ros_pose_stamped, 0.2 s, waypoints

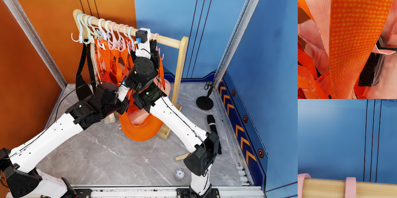R 427 -102 548, 90 -36 24, -38 -93 2, 9. L 358 28 318, 78 -34 -53, -53 -80 -28, 6. Camera -108 -91 873, 63 1 -77, 0 -100 -2
right_pose: {position: {x: 0.4271, y: -0.1016, z: 0.5484}, orientation: {x: 0.607, y: -0.110, z: 0.771, w: 0.157}}
right_gripper: {position: 0.0085}
left_pose: {position: {x: 0.3583, y: 0.0275, z: 0.3182}, orientation: {x: 0.815, y: -0.314, z: 0.486, w: 0.018}}
left_gripper: {position: 0.0062}

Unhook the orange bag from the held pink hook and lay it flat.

right_gripper: {position: 0.0000}
left_pose: {position: {x: 0.3579, y: 0.0278, z: 0.3169}, orientation: {x: 0.819, y: -0.313, z: 0.481, w: 0.019}}
left_gripper: {position: 0.0000}
